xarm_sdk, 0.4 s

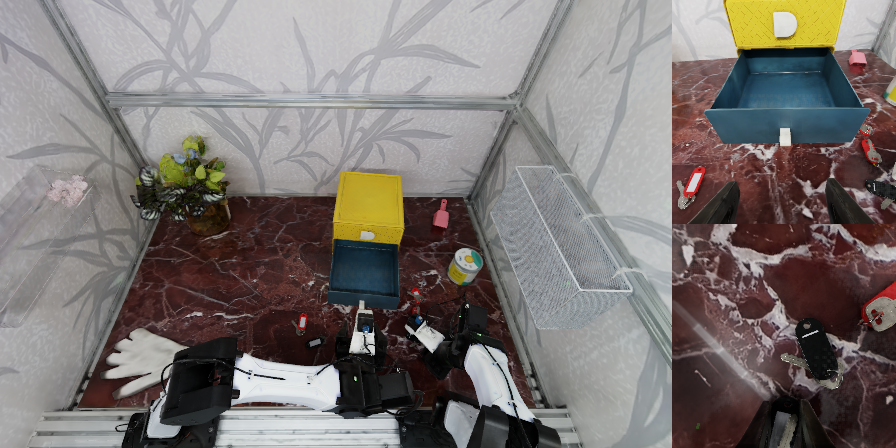R 167 -294 23, 29 30 -91, 71 -71 -1, 23. L 189 -119 146, 93 -7 -35, -8 -100 -1, 65. Camera -108 -49 898, 63 -1 -78, 0 -100 1
right.set_servo_cartesian([167.2, -294.4, 22.9, -179.5, -24.4, 44.7])
right.set_gripper_position(210)
left.set_servo_cartesian([188.5, -119.3, 146.4, -178.2, -69.6, -6.4])
left.set_gripper_position(601)

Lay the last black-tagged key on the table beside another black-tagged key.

right.set_servo_cartesian([167.3, -294.6, 27.3, -179.5, -24.4, 44.6])
right.set_gripper_position(427)
left.set_servo_cartesian([188.6, -119.2, 146.5, -178.2, -69.6, -6.4])
left.set_gripper_position(598)
